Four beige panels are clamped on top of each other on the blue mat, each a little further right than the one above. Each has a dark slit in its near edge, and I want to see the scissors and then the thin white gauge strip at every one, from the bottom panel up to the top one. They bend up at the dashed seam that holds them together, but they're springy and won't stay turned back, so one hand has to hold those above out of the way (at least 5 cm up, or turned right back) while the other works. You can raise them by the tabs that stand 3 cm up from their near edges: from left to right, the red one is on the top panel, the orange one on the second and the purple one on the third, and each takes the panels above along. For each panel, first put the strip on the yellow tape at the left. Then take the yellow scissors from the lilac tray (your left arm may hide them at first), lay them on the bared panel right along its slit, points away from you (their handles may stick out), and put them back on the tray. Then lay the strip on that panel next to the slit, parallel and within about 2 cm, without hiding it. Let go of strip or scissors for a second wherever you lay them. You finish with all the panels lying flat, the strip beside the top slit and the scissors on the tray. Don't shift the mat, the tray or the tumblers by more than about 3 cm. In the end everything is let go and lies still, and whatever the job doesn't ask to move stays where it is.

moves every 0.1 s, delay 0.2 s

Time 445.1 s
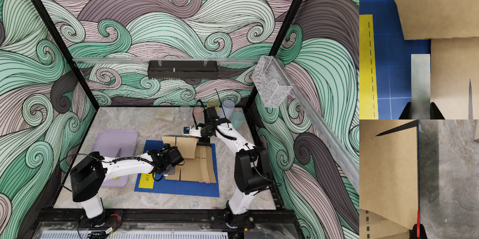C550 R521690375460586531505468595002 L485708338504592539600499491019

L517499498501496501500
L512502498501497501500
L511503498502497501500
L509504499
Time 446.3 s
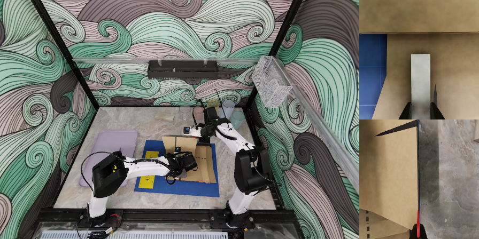C550 R521690375460586531505468595002 L495715337503592539600499494019

L499502499
hold
hold
L499498499
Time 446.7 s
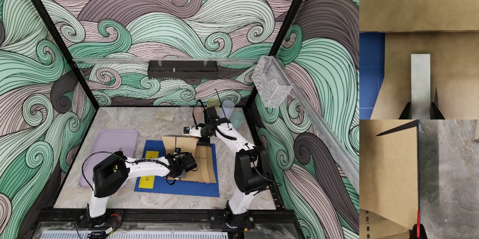C550 R521690375460586531505468595002 L495716337503592539600499494019

L499498499
L499498499
L499499499
L498499500
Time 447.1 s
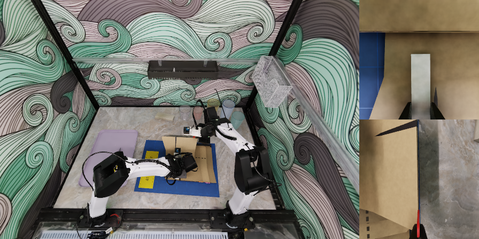C550 R521690375460586531505468595002 L495716337503592540600499495019

hold
hold
hold
hold
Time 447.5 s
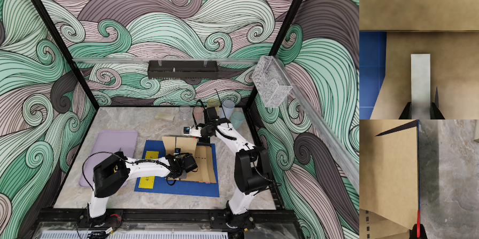C550 R521690375460586531505468595002 L495716337502592540600500495019

hold
hold
L501499500501501500522
L501499500501501500522
L501499500500501500515
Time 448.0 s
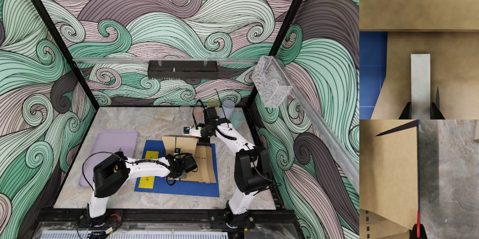C550 R521690375460586531505468595002 L495716337502592540600500495022

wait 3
L501492500
L501485500
L501479500
L503474501
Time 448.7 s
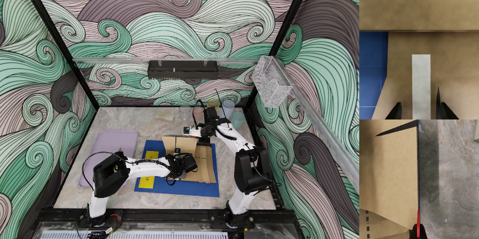C550 R521690375460586531505468595002 L494716337501592540600502495040

L503477501
L502481500
L502492501
L502499501
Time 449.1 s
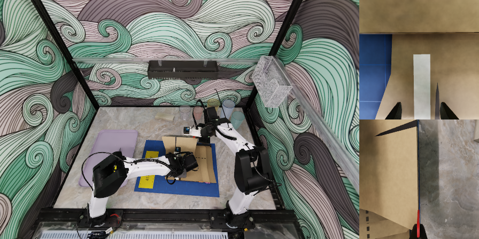C550 R521690375460586531505468595002 L494713337500592540600502495040

L502503502501500497500
L501506502
L500508501
L501507502
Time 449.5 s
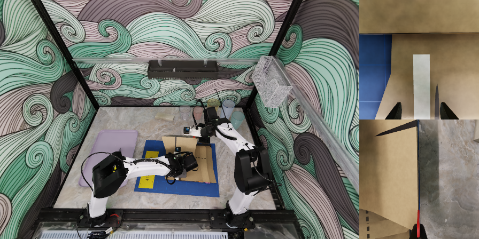C550 R521690375460586531505468595002 L494713337500592540600502495040

L501508502
L502506502
L501508502
L500510502
